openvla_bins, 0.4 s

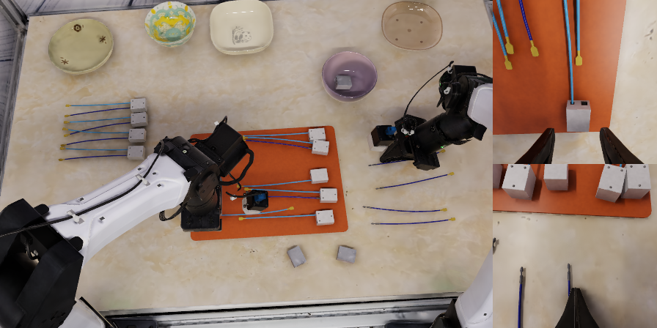R 287 -13 897, -54 37 76, -11 -92 37, 0. L -75 93 835, 4 37 93, 1 93 -37, 43. Camera 853, -4 -37 -93

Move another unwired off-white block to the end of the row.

128 125 118 126 129 125 0 128 134 142 128 128 132 115
